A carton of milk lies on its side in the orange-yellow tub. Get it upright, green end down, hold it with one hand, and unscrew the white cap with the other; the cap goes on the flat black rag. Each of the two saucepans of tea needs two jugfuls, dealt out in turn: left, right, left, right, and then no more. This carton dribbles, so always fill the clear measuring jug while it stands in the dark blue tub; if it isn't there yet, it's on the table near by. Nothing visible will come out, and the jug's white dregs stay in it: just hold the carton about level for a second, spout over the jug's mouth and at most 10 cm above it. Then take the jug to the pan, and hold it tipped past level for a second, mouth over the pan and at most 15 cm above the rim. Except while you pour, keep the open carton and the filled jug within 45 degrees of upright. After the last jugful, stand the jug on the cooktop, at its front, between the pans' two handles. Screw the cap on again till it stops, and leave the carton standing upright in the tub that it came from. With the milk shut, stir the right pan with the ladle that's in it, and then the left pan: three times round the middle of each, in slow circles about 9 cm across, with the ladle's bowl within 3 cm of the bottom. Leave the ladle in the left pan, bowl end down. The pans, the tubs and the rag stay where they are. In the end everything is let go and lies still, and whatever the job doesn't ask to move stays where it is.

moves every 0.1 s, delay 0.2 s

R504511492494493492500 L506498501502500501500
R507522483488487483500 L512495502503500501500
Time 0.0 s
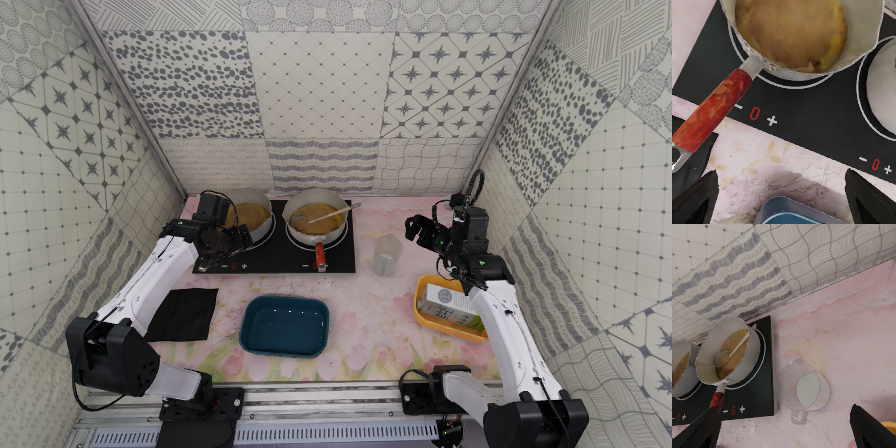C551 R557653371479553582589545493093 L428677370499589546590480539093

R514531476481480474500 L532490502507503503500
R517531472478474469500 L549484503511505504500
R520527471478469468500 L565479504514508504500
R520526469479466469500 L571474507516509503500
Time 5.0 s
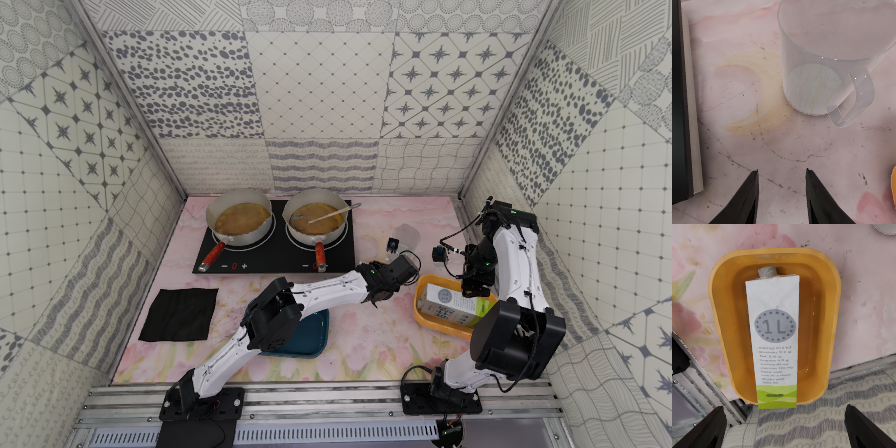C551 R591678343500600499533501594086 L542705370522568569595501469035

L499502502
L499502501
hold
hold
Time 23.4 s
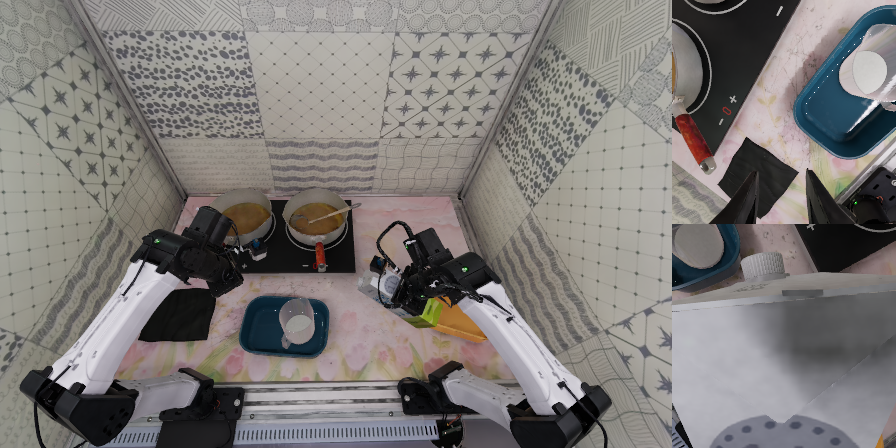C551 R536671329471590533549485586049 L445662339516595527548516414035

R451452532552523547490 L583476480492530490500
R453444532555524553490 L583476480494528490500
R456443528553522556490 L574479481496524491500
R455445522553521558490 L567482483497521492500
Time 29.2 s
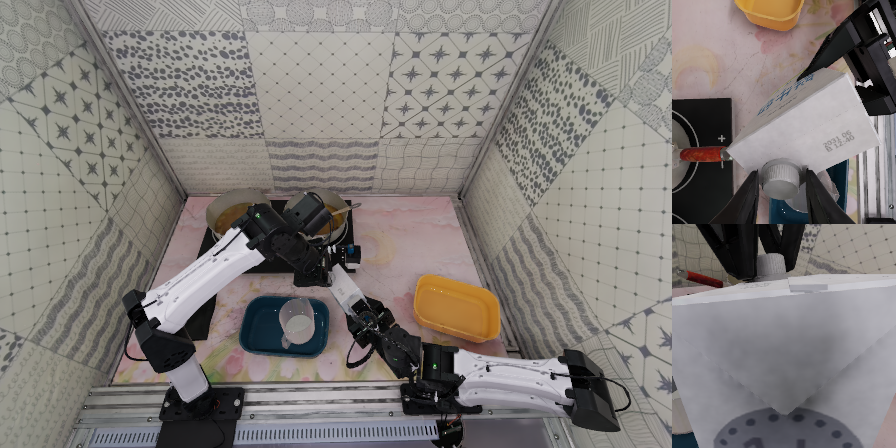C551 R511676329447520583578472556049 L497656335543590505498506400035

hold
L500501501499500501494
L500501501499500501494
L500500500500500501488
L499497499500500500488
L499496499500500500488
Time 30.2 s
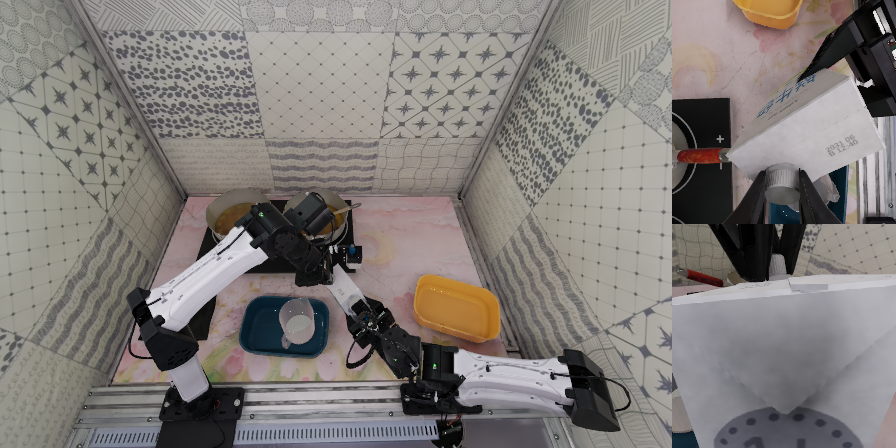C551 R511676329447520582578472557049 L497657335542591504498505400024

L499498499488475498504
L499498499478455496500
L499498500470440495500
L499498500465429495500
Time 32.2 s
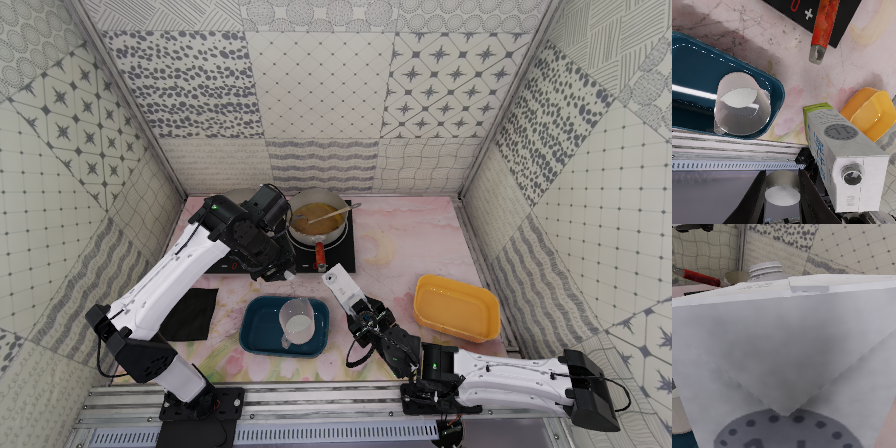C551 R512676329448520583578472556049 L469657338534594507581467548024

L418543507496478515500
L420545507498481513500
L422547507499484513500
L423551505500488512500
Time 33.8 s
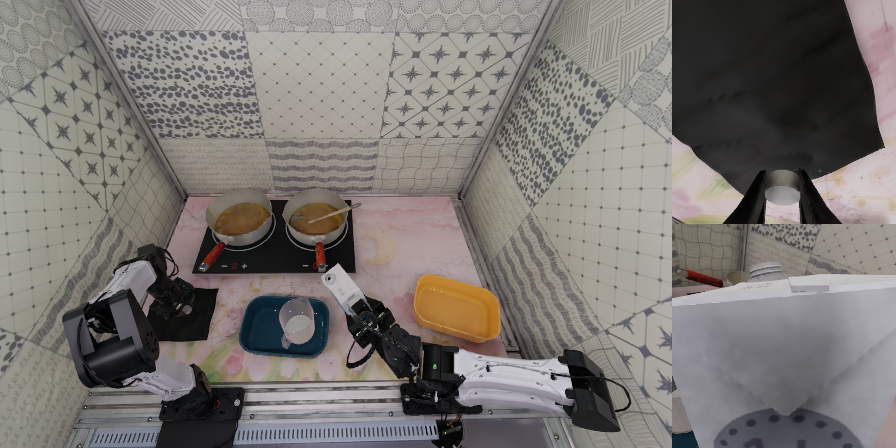C551 R511676329447520583578472556050 L392715339505600504547494588024

L496512488495500502500
L496509488495500502500
L497508487495500502500
L498508487495500502500
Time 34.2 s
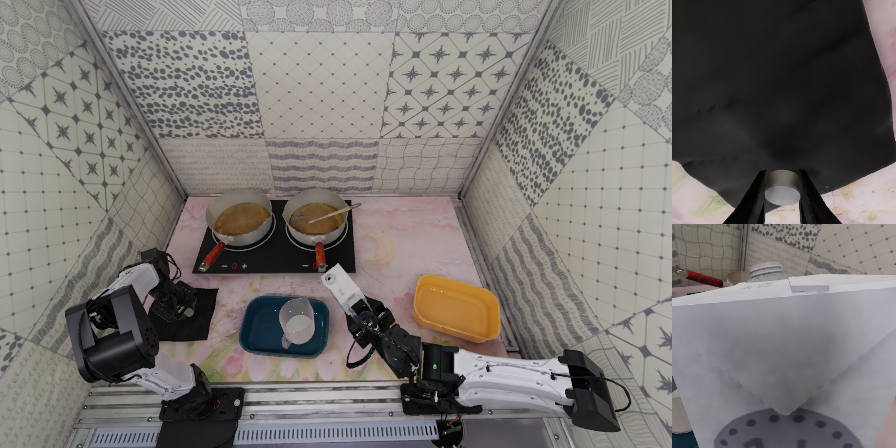C551 R511676329447520582578472557050 L392717339505600504548494588024

L498508486495499502500
L498507488495499502500
L498505491496499502500
L499502496
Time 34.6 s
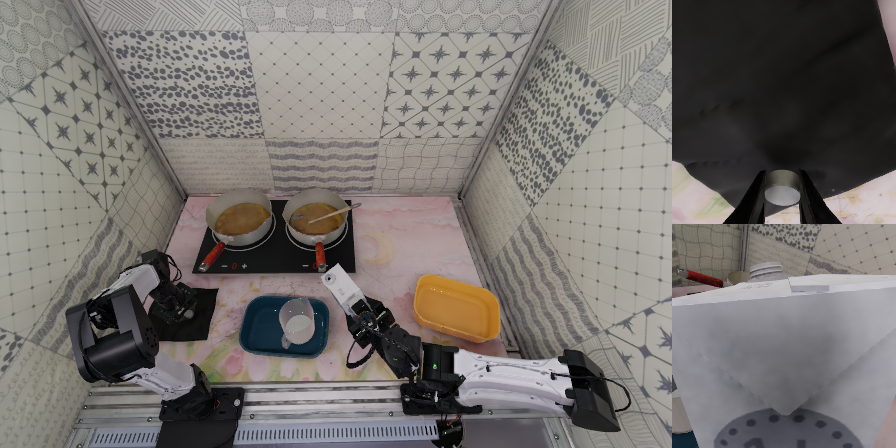C551 R511676329447520582578472557050 L391719337504600501548497588024

L500501497
hold
hold
hold
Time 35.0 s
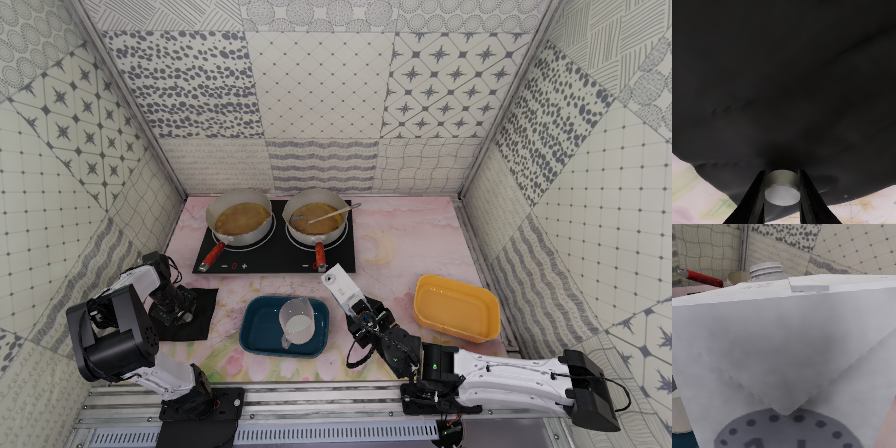C551 R511676329447520582578472557050 L391719336503600499548499588024

hold
L501500501501500499514
L501500501501500499514
L501500501501500499510
hold
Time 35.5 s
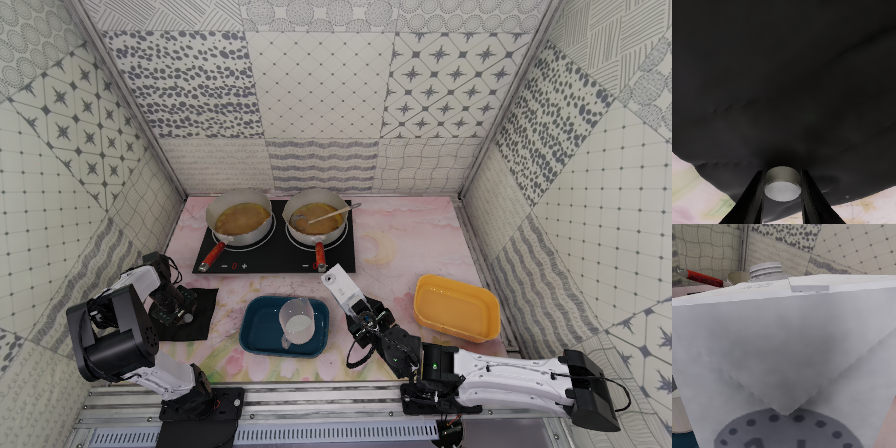C551 R511676329447520582578472557050 L391720336503600499548499588037

hold
hold
L503489495498500499500
L505479490496501498500
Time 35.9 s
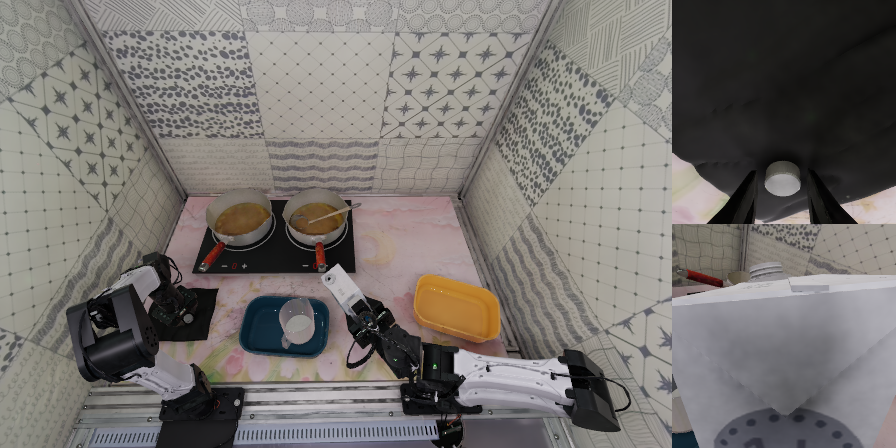C551 R511676329447520582578472557050 L391720336503600499548499588037

L515464485496507499500
L525450484498514502500
R499496503505504499490 L543447478500524504500
R499491506511509498490 L557452471500532506500
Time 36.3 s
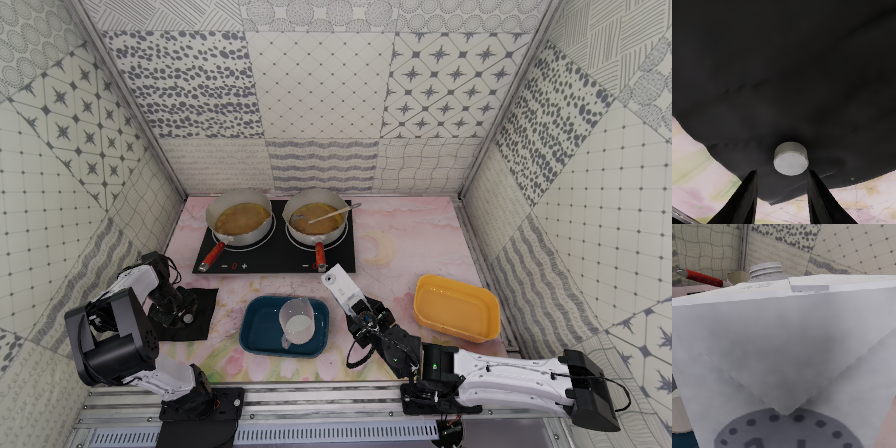C551 R511676329447520583578472556050 L394713333504600497550500586037

R494495506516512493490 L562459466500535507500
R492498505518514490490 L562466462499534508500
R490503504519515486490 L557472464503531509500
R490505503519515485490 L553475469508529508500
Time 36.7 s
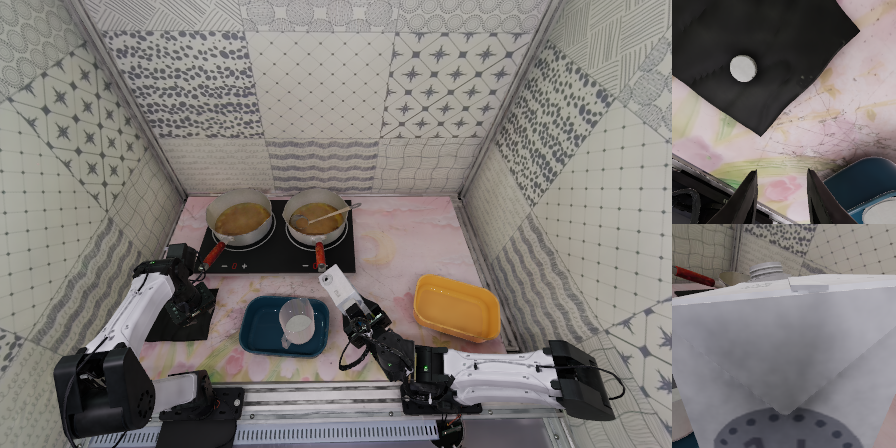C551 R508678329454515588578460548050 L416698327499600504581499559037

R492507502518513479490 L548478475516527507500
R495509501517511474490 L546480480521525505500
R500505501516507467490 L544485484527524502500
R502502502514504461490 L543488487531523499500
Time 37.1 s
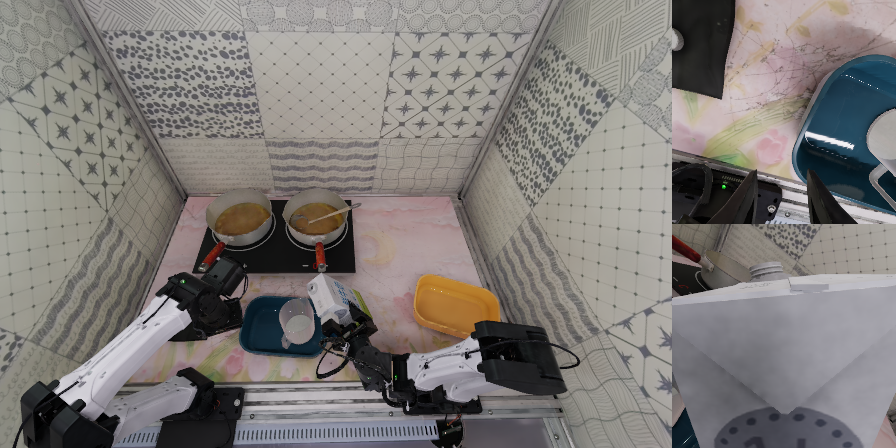C551 R504684329465507593571437532049 L438691317499598518598497521037

R502495502512502458490 L543490488533524496500
R500493501511501455490 L547488490535525492500
R496490500511500454490 L544489491532523491500
R493490499510499453490 L542490491529522491500
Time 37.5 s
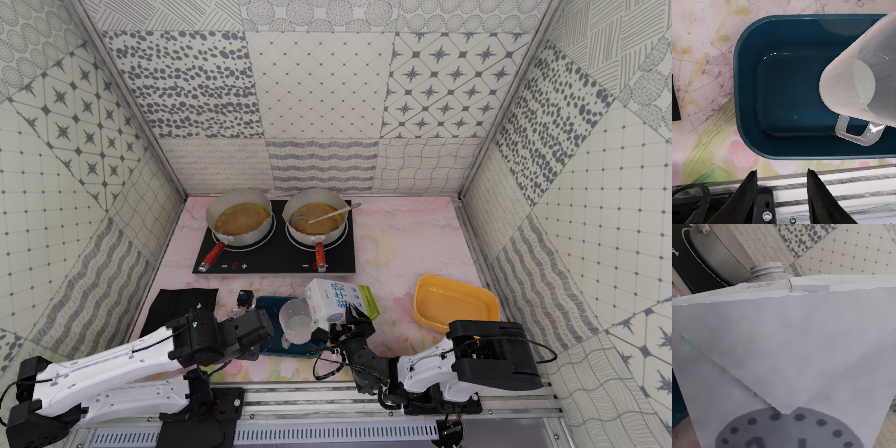C551 R506683330471505596548415519049 L452691308511590541598497481037

R490493497510499453490 L530491495521515493500
R488494496509498454490 L521493497515510495500
R487495496506498464490 L512493502510504496500
R488497497504498474490 L507494504508501497500
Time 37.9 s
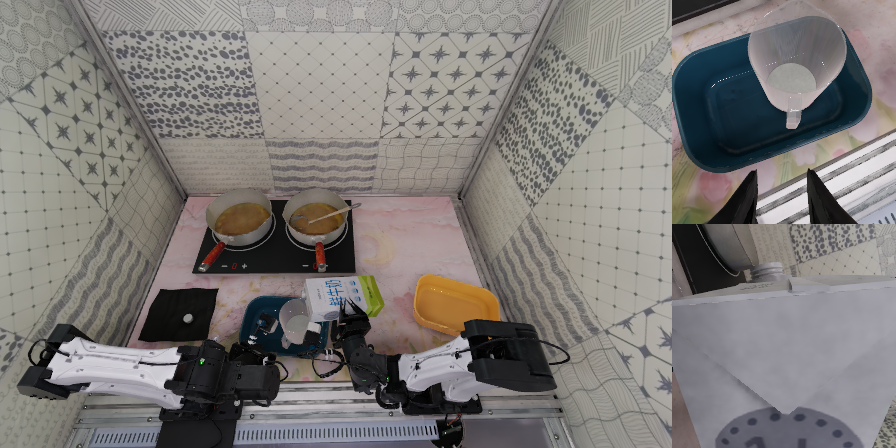C551 R504677330474504596519402509049 L462691302527580553590499457037

R492500499502498482490 L504493505506500497500
R495504499501498485490 L503493505505499497500
R496505499501499487490 L502494505504499498500
R496504499501499489490 L502494505504499498500
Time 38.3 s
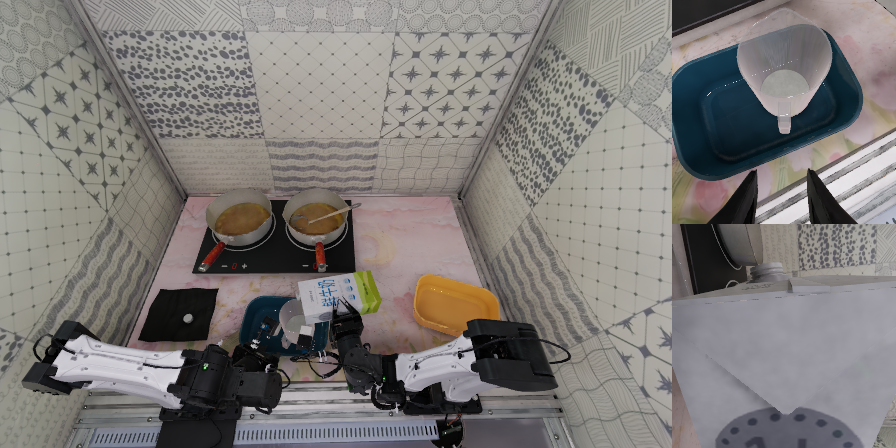C551 R502675329474504596506400506049 L463691302528579555590500455037

R496504499500499490490 L502495504503499498500
R495504499500498491490 L502496502503500498500
R495504499500498491490 L501497501
R497504499500498493490
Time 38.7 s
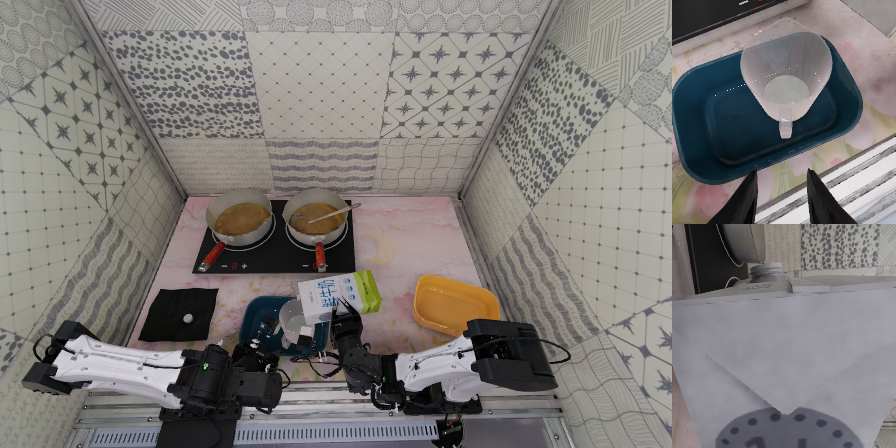C551 R502675329474505597502400506049 L463690303528577558590500456037

R498504499500498494490
R498503500500499496490
hold
hold
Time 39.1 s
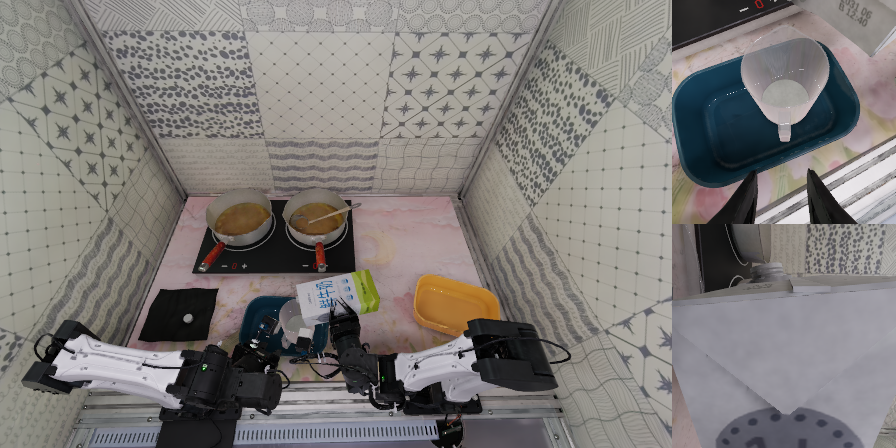C551 R502676329473506596495400505050 L464689304529576559590500456037

hold
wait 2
R502501501497500514490
R504502501494500527490
R508507502489500544490
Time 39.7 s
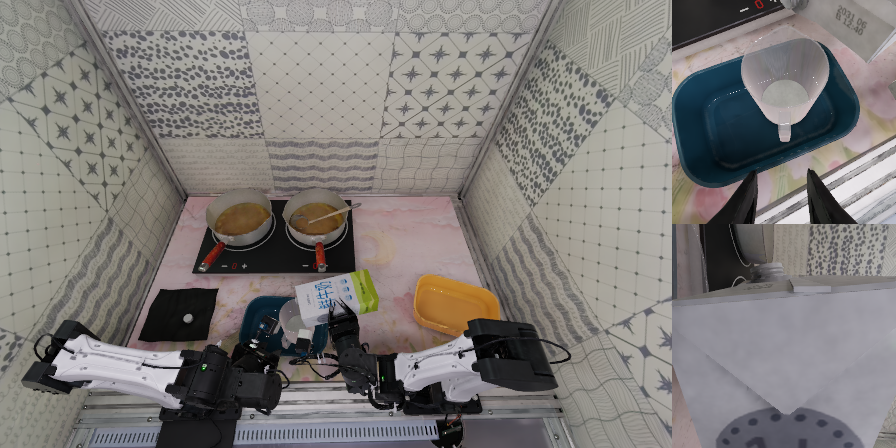C551 R501676329473507596495400506049 L464689304529575559590500456037

R512513503486500556490
R513520503485500560490
R511522503485501560490
R509517505487502556490 L510505503499502498500
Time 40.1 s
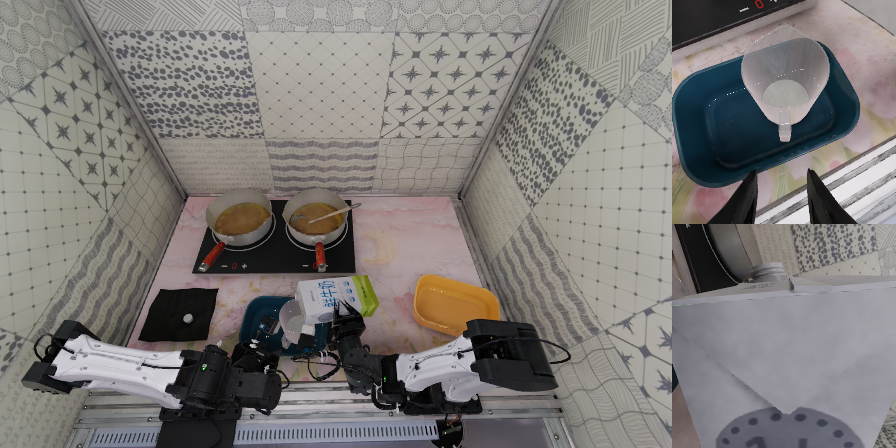C551 R503679329470505595542411518049 L464689304529576559590500456037

R510511506489502553490 L519509506499505496500
R518498512492506549490 L525519515500506496500
R525489517494509545490 L528525522500507496500
R526486518495509538490 L524527523500506498500
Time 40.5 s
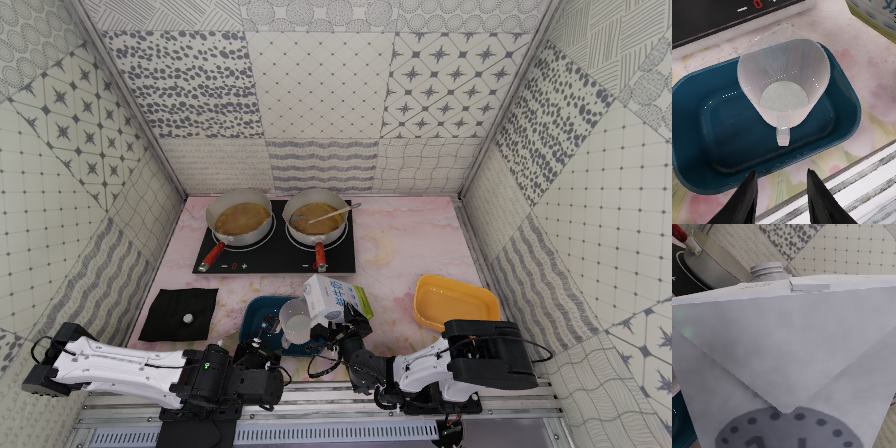C551 R503681331472502596574437523049 L465693306530575559590499456037

R526485517496509532490 L522525520499505498500
R520486512498506525490 L518517512499505499500
R514491508499504516490 L512512508499503499500
R506499504499501508490 L510505504499503499500
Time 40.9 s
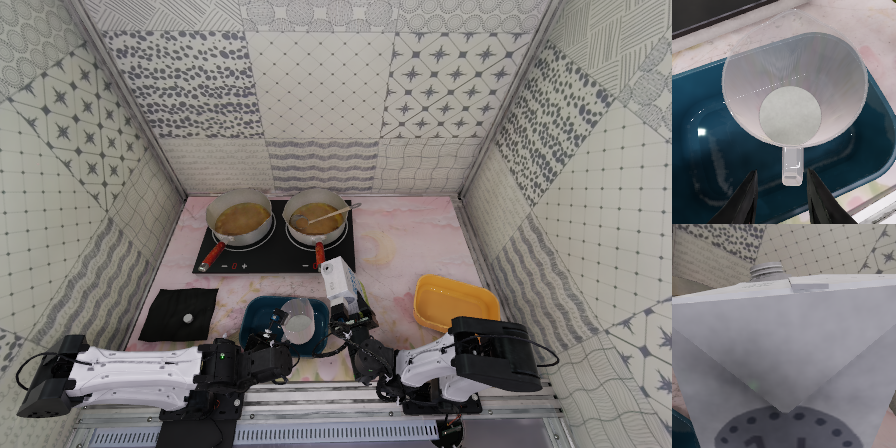C551 R510675337483498599593466515050 L467703314527576559590501457037

R502502502499499505490 L508502502499503499500
R500502501500498503490 L507501500499503499500
R499503501500498503490 L506501499499503499500
R499503501500498502490 L505501499
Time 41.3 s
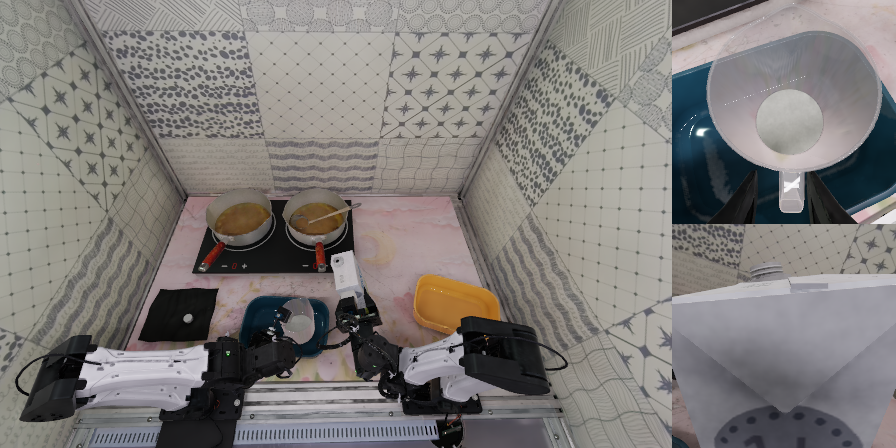C551 R512674337486498599595471513050 L468704315528576559590501457037

R499503501500498502490 L505501499
R499503500500498502490 L504501499
R498503500 L503500499
R498503499
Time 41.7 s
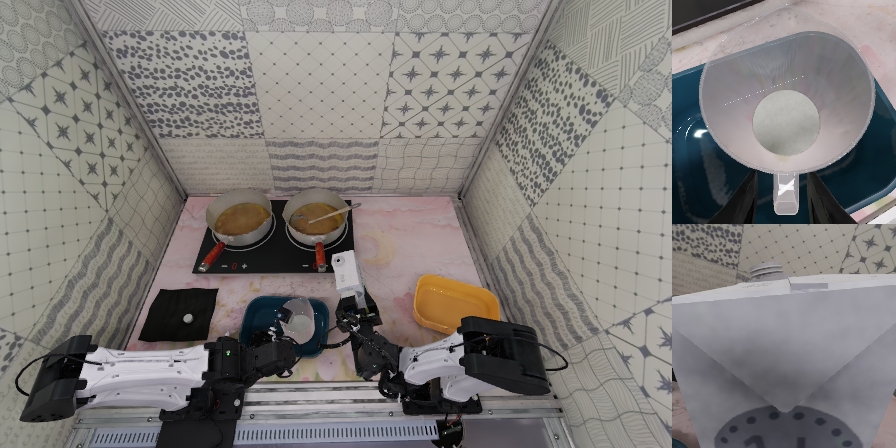C551 R512674338487498599595473512050 L469704315529576558589500455037

R499504499
R500504499
R501504499
R501502500
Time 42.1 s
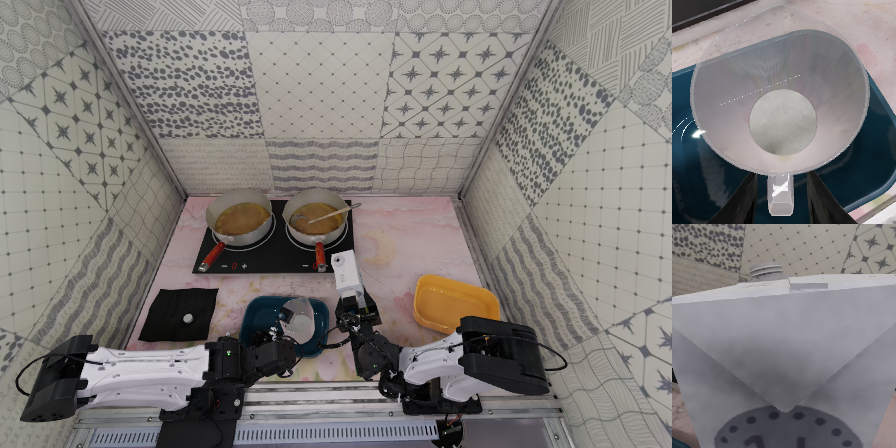C551 R511674338485497599596474514050 L469705314530576557589500454037

hold
hold
hold
L500500501500499500463
L500499501500499500463
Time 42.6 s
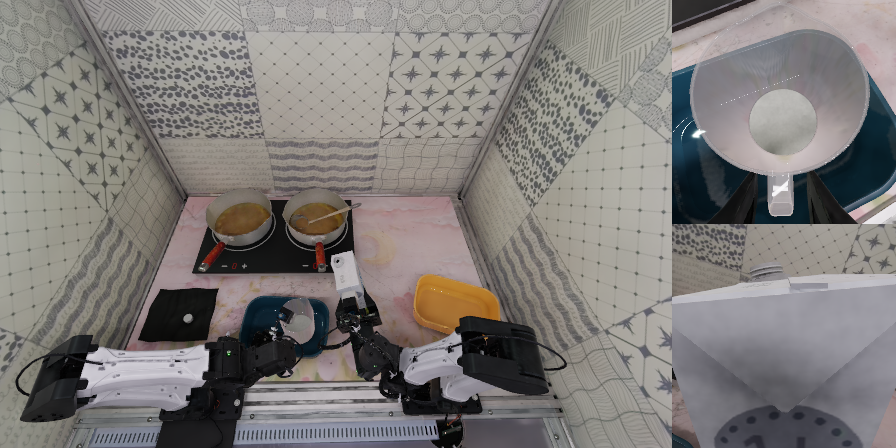C551 R511674338484498599595474514050 L469705314530576557589500454027

L500499501500499499483
L500499501500500500488
L500499501500500500488
L500499500500500500488
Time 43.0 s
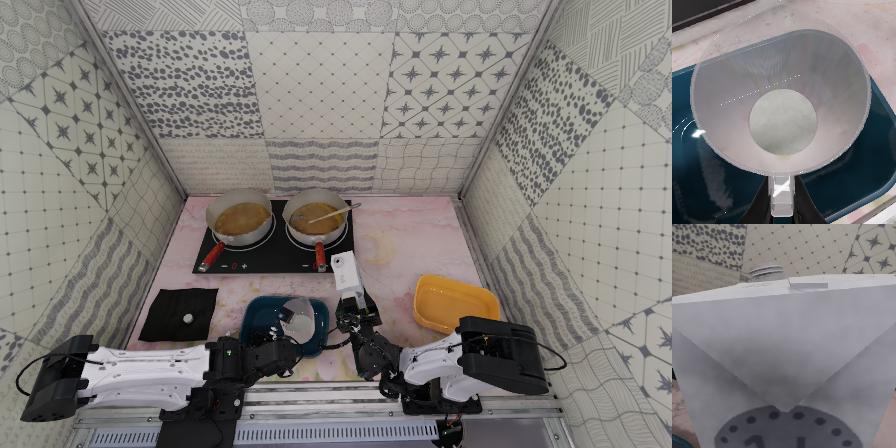C551 R511674338484498599595474514050 L469705315530576557589500454013

L495495499500500502490
L490490498499500505490
L489470497499500506490
L491451497499500505490
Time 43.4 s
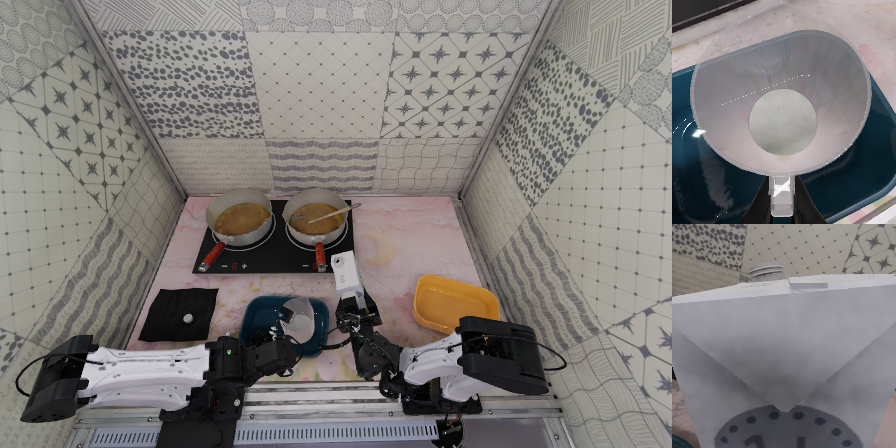C551 R511674338484498599595474514050 L469704315528577557589501455013

L495437502499498501490
L494435506499496498490
L487445517498491497490
L483453527496486495490
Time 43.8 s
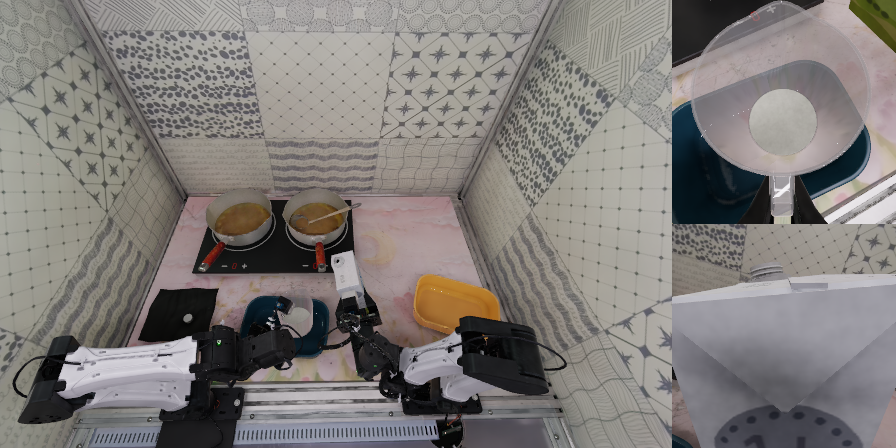C551 R511674338484498599595474514050 L470686316529577557590500456013

L477462540495480493490
L477467547495477491490
L476471552495475491490
L477472554495475491490
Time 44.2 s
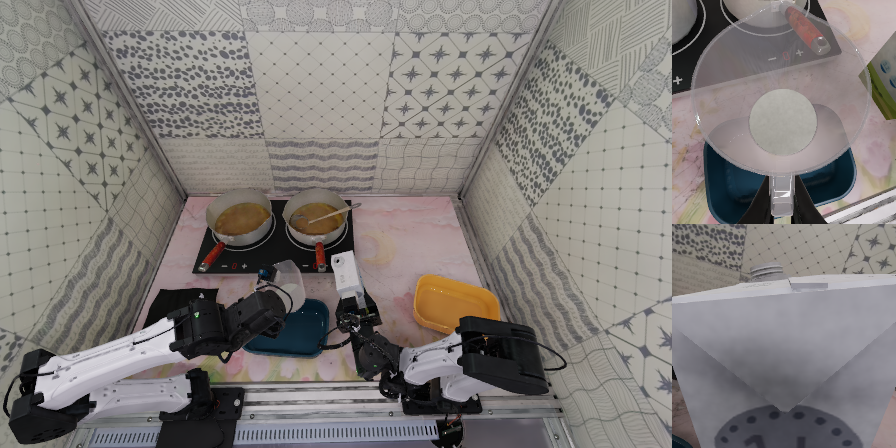C551 R511674338484497599595474514050 L463671329521576561597490479013

L479469557495475490490
L479468559495474488490
L480472561495476487490
L480476561495478486490
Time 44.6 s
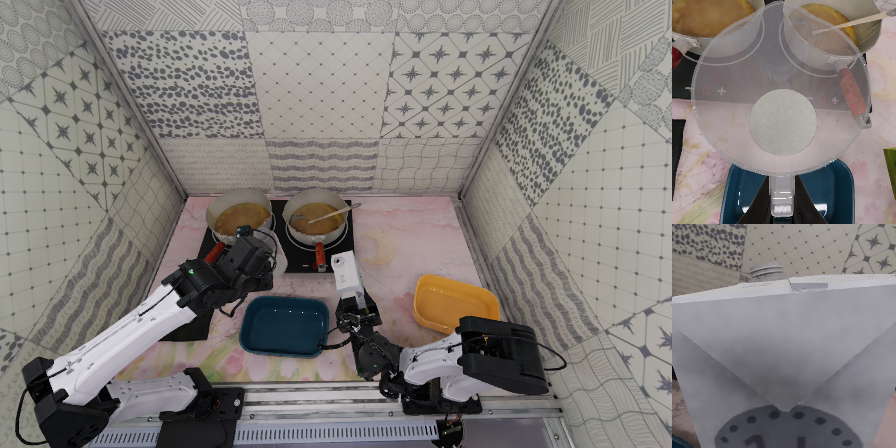C551 R511674338484498599595474514050 L454662350507578562598482512013

L481486562494483485490
L482491563494486484490
L482502563494491482490
L483508563494494481490
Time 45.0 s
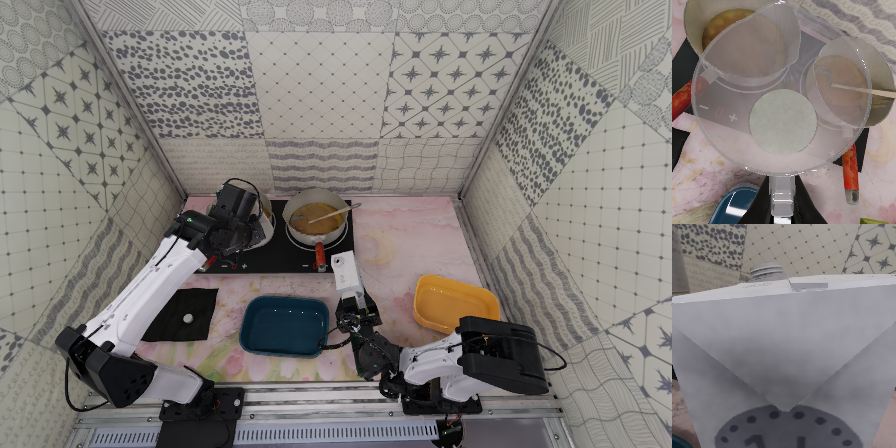C551 R511675338484498599595473514050 L444656373502581559588471537013

L485514561493497479490
L488515562494499477490
L497509552494501469490
L504503542494502462490
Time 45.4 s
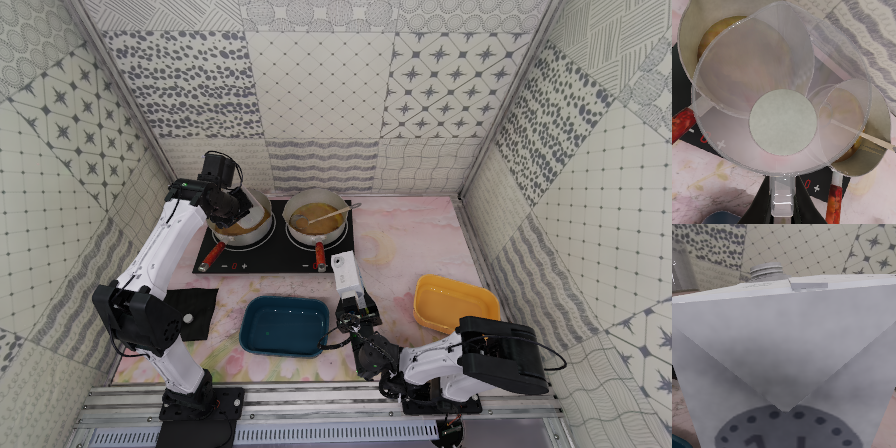C551 R511675338485498599595473514050 L434661394510584553577460549013

L511490528496504453490
L517480519497505447490
L516476511498505443490
L514473511499506442490
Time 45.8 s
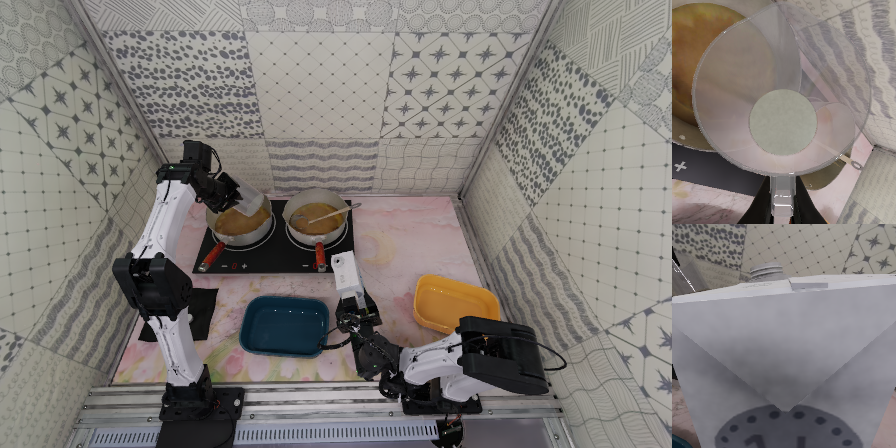C551 R511675338485498599595473514050 L429663407539577550556437554013

L509475511500506442490
L504480511501507443490
L501490507499507448490
L498493504500507452490
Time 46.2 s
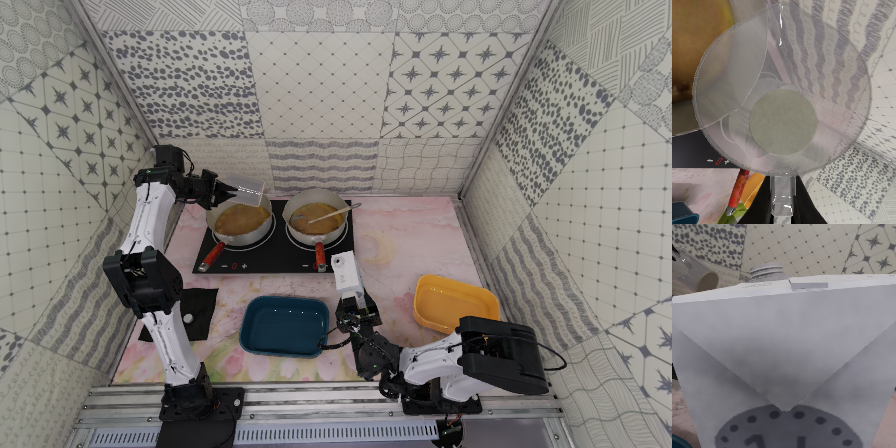C551 R511675338485498599595473514050 L426659410571549551515419557012

L500496500500506465490
L501498497500505475490
L504486496504505486490
L505483496506505491490
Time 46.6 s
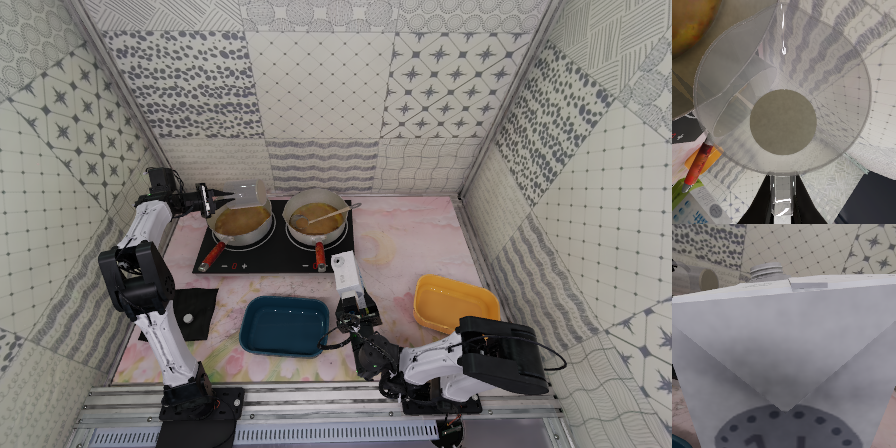C551 R511675338485498599595473514050 L423665412583524550483425563012

L506481495506505494490
L505483494506505495490
L505485493505505496490
L505486493504505497490
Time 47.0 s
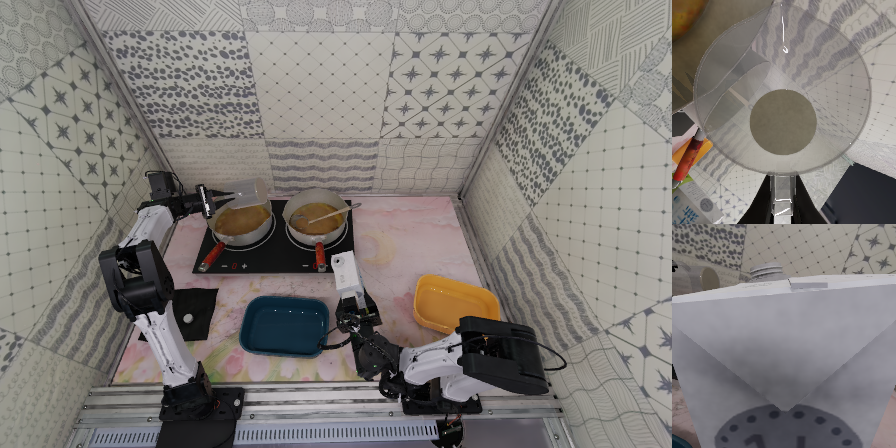C551 R511675338485498599595473514050 L423664412584519551480424562012

L505487494504504497490
L503489495503503498490
L502491497503502499490
L501493498
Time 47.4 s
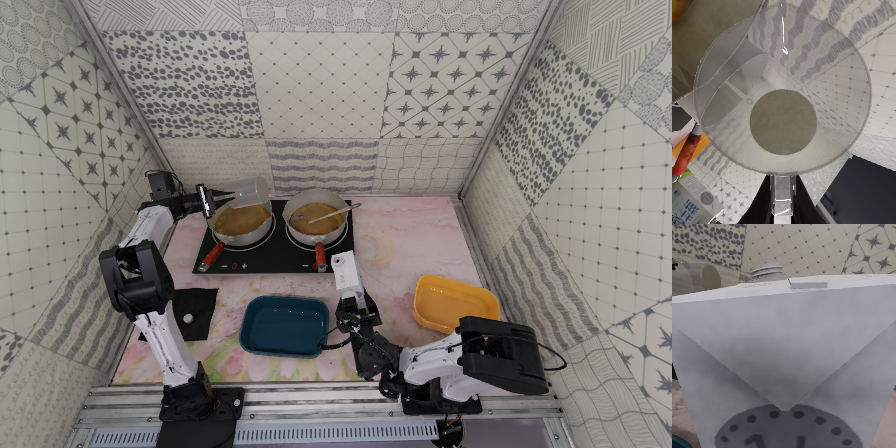C551 R511675338485498599595473514050 L424662411587515548480424561012

L500496499
L500498500
hold
hold
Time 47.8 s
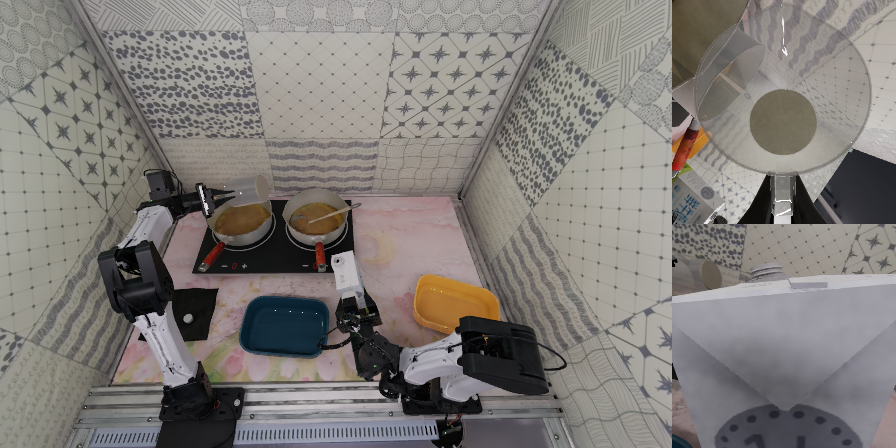C551 R511675338485498599595473514050 L424661411587514547480423560012

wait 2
L500511497497499513490
L501521492495498524490
L501521491496499544490
L501526490496500559490
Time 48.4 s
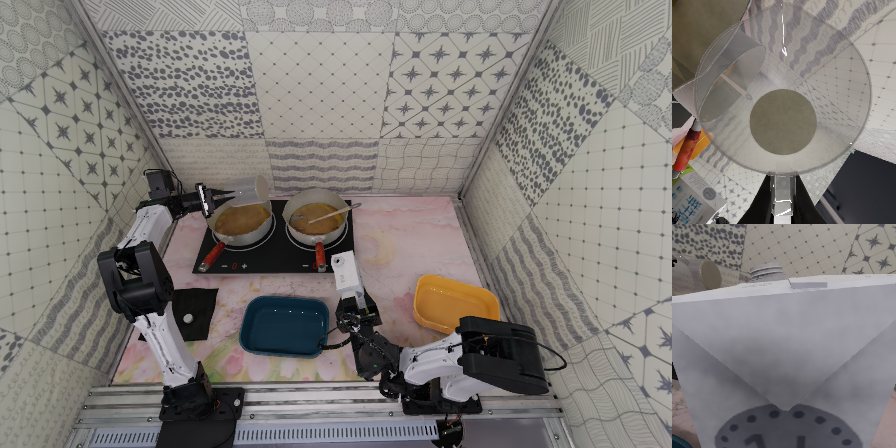C551 R512675338485498599595473514050 L423660410585520548485421559013

L502522489498500568490
L498526489497500572490
L492528485497498570490
L486517483500497569490
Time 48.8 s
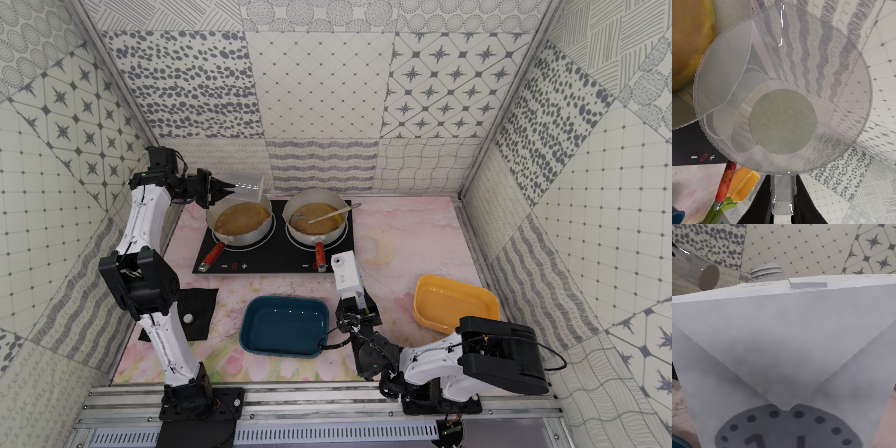C551 R512675338485498599595473514050 L428657410562559552530421553013

L494507471502501557490
L503496461504504546490
L514492445503508532490
L523491438502511523490
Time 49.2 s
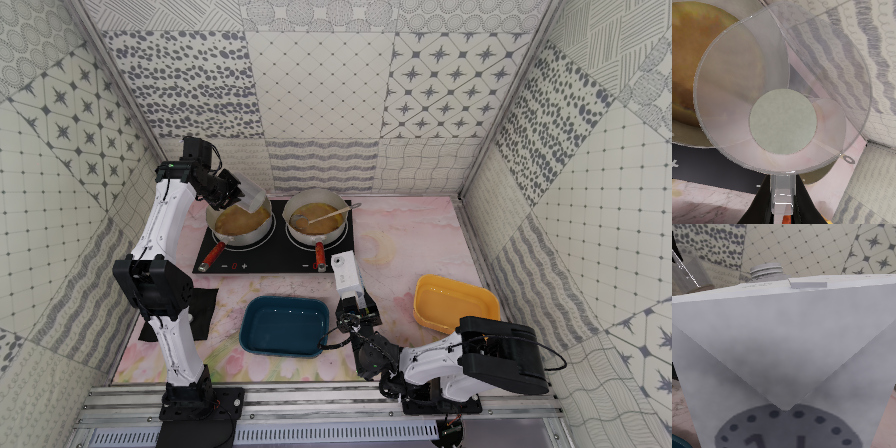C551 R512675338485498599595473514050 L434659402526581552570447548013

L526495437503514519490
L528499438505517517490
L525508439507520517490
L523512442510523516490
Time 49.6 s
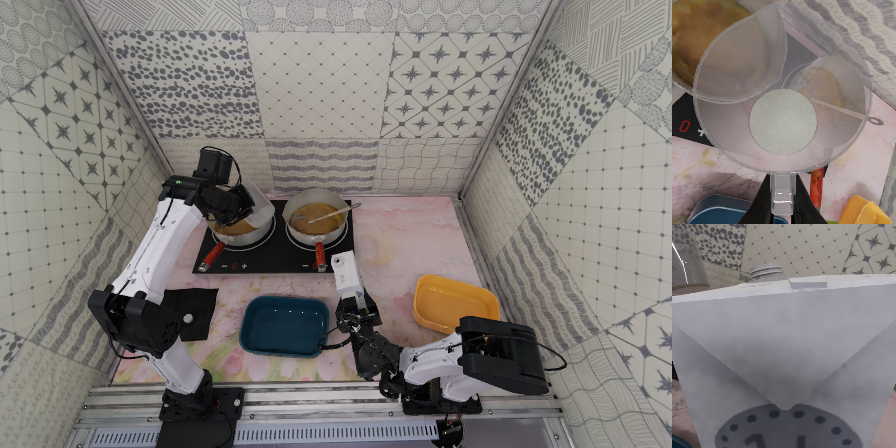C551 R511675338485498599595473514050 L446654379522583552585458532013

L519520444513526516490
L517524445515529516490
L514529447516531517490
L514530449517531516490
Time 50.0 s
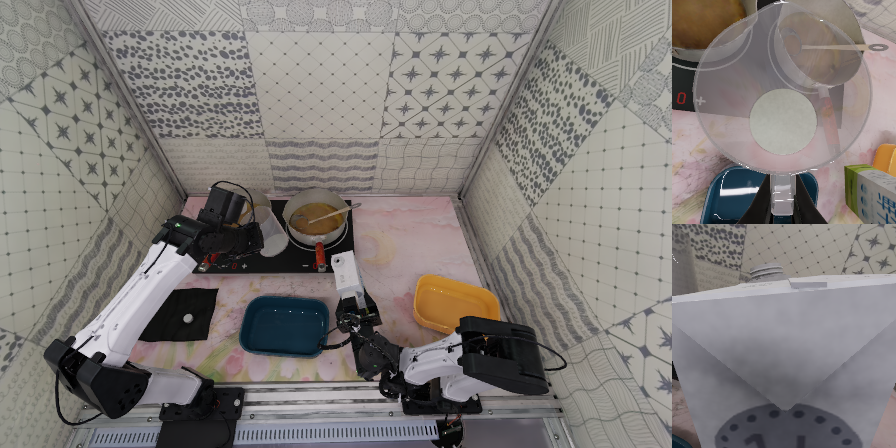C551 R511675338485498599595473514050 L454660355528581551594466502013

L514530452517531516490
L515530454517530515490
L517528458517529514490
L518528462518528513490
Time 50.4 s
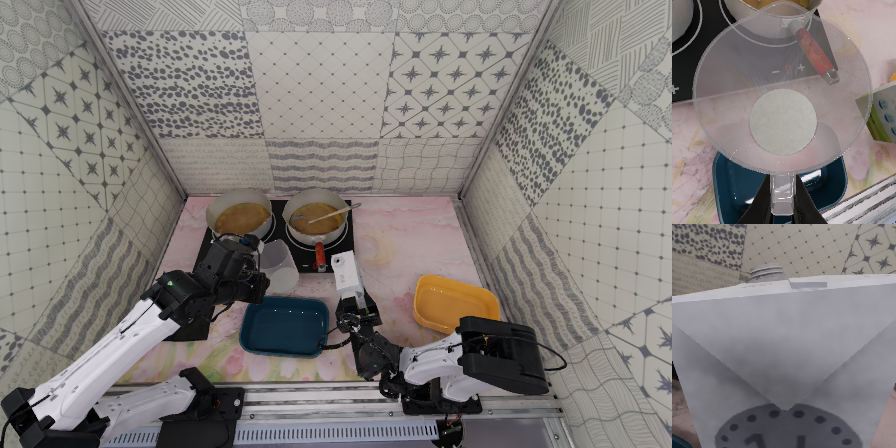C551 R511675338485498599595473514050 L460670332539578549590478463013

L518531472516522509490
L517535481514517506490
L513544495511508504490
L510551504509503502490
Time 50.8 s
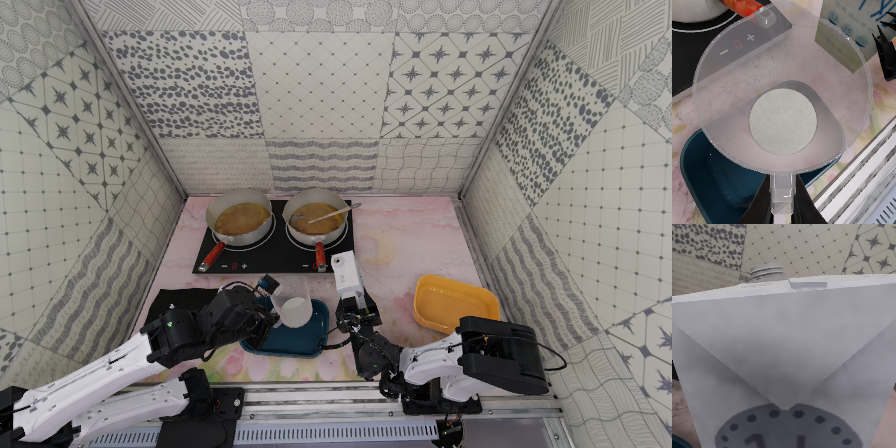C551 R511675338485498599595473514050 L466681316549576543574490433013

L505551509507499501490
L502546509506498501490
L501530509506498501490
L500519509505498502490
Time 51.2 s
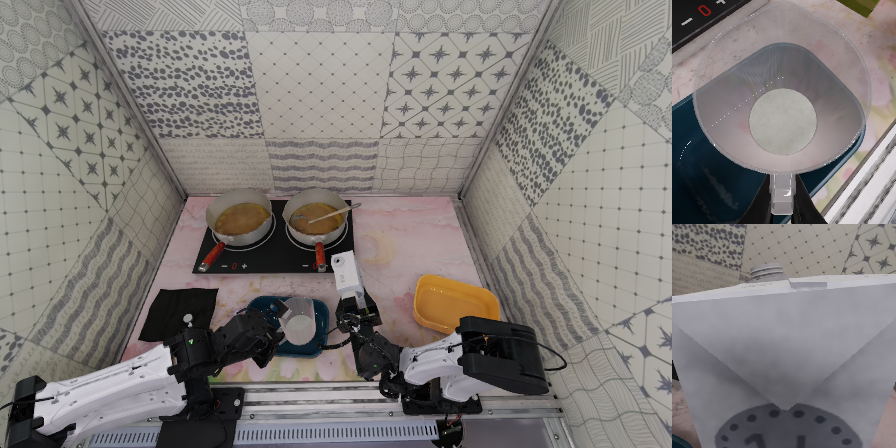C551 R511675338485498599595473514050 L466700314548578541571494430013

L501508509505497502490
L500504508504497502490
L499504507504497503490
L497505507503497504490
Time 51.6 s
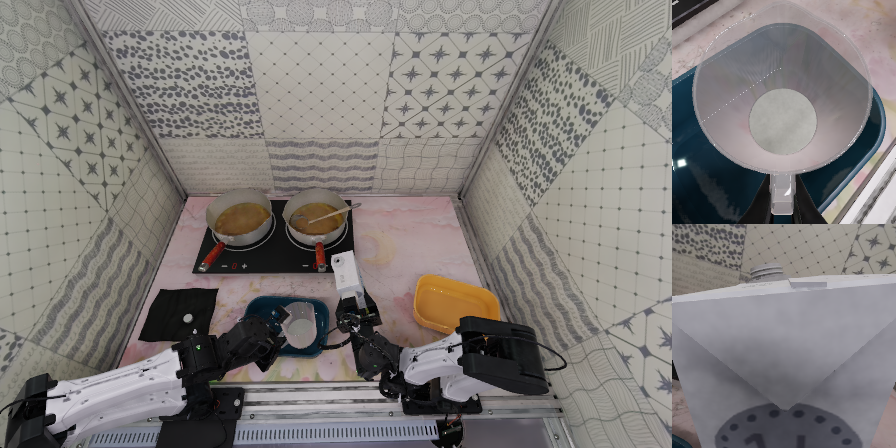C551 R511675338485498599595473514050 L467703314549576543570494429013

L496506507503497504490
L496505507503497504490
L496505506503497504490
L497503504502498503490
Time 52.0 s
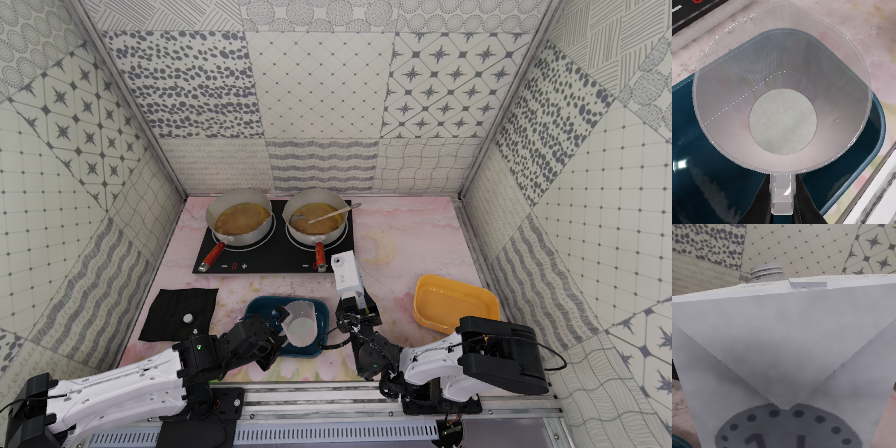C551 R511675338485498599595473514050 L467704315548576544571495430013

L498501502
L498502500
L498502499
L499502499
